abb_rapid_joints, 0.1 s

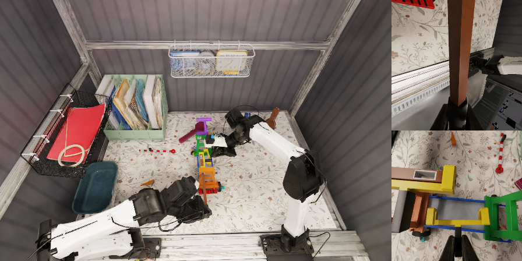R joints 25 113 100 -62 -37 -66, 338 -30 165, -10 63 -77, 99 14 -1, 7. L joints -66 56 49 -40 14 -72, 77 26 197, 3 -71 -71, 3 -71 71, 17. Camera -107 67 894, 63 -1 -78, -2 -100 0
T_ROB_R: MoveAbsJ [25.5,112.7,99.5,-62.4,-36.9,-66.0], vmax, fine, tool0;
T_ROB_R: g_MoveTo 7.2;
T_ROB_L: MoveAbsJ [-65.5,56.2,48.8,-39.9,13.8,-72.5], vmax, fine, tool0;
T_ROB_L: g_MoveTo 16.7;

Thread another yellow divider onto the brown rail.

T_ROB_R: MoveAbsJ [23.3,113.7,102.1,-63.9,-41.4,-66.7], vmax, fine, tool0;
T_ROB_R: g_MoveTo 0.0;
T_ROB_L: g_MoveTo 0.0;
